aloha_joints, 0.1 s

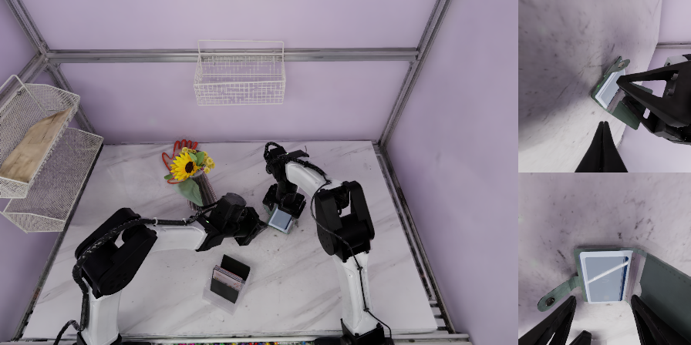R joints 20 126 100 -63 -2 49, 395 -146 45, 0 5 -100, -47 -88 -4, 69. L joints -43 117 65 11 13 -82, 344 -83 53, 37 -68 -64, 36 -52 77, 0. Camera -115 -65 882, 63 -1 -78, -2 -100 0
[-0.759, 2.042, 1.130, 0.195, 0.227, -1.436, 0.00, 0.355, 2.193, 1.753, -1.105, -0.040, 0.848, 0.73]

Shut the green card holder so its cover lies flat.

[-0.759, 2.042, 1.130, 0.195, 0.227, -1.436, 0.01, 0.346, 2.193, 1.744, -1.063, -0.059, 0.839, 0.73]
